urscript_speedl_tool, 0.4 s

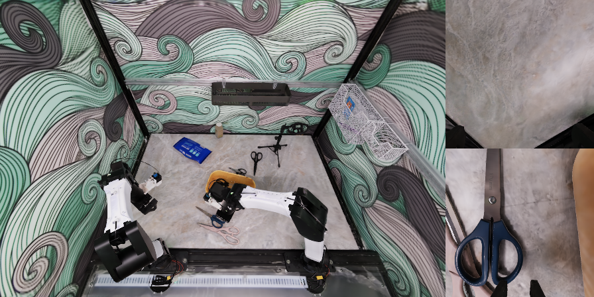R 13 846 309, -18 98 8, 47 1 88, 18. L -323 755 328, 10 99 14, 79 1 -61, 88. Camera 893, 1 77 64, 100 -1 0

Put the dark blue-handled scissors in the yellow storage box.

speedl(in_tool([-0.009, -0.006, 0.028, -0.02, -0.01, 0.06]), a=5) # right
rq_move(203) # right
speedl(in_tool([0.000, 0.000, 0.000, 0.00, 0.00, 0.00]), a=5) # left
rq_move(1) # left
